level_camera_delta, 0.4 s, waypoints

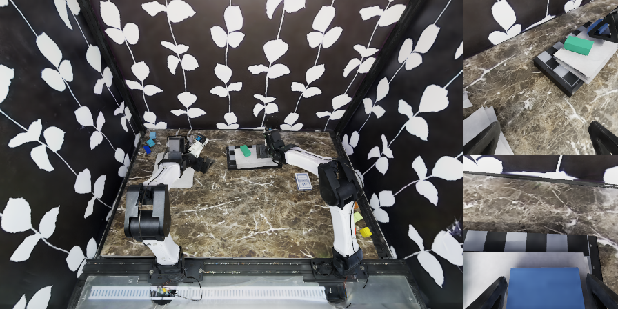R 189 810 674, -8 71 70, 99 -1 13, 82. L -112 745 571, 51 59 63, 78 -1 -63, 92. Camera 885, 1 79 62, 100 -2 0

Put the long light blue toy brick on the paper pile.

R513430482500500501501 L501500500500500500501
